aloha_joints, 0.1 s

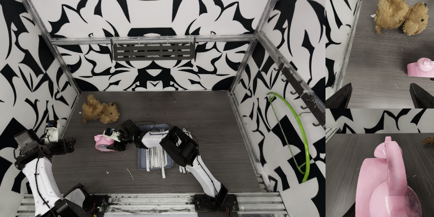R joints 54 134 88 15 -33 -17, 282 236 65, -1 90 -44, 100 1 -1, 41. L joints 42 51 48 -47 24 28, 229 412 187, 69 6 -72, 9 -100 1, 83. Camera -144 -61 894, 63 0 -78, 0 -100 -1
[0.737, 0.889, 0.843, -0.823, 0.413, 0.482, 0.99, 0.946, 2.340, 1.543, 0.264, -0.572, -0.296, 0.49]

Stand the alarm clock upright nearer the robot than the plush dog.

[0.737, 0.889, 0.843, -0.823, 0.413, 0.482, 1.00, 0.947, 2.342, 1.537, 0.274, -0.570, -0.295, 0.90]
